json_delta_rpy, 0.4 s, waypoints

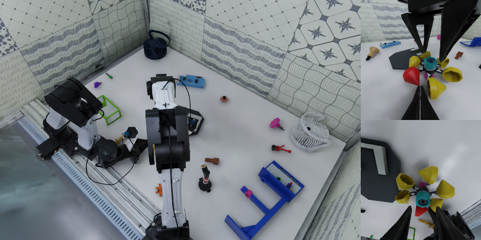R 256 -27 89, -2 -1 -100, -89 -46 2, 43. L 202 15 40, 94 -28 -20, -29 -96 0, 0. Camera -112 -423 856, 46 40 -79, 66 -75 0

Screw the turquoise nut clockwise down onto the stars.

{"right": {"position": {"x": 0.4, "y": -0.2, "z": -1.5}, "rotation": {"roll": 0.3, "pitch": 0.1, "yaw": 19.6}, "grip": 0.50}}
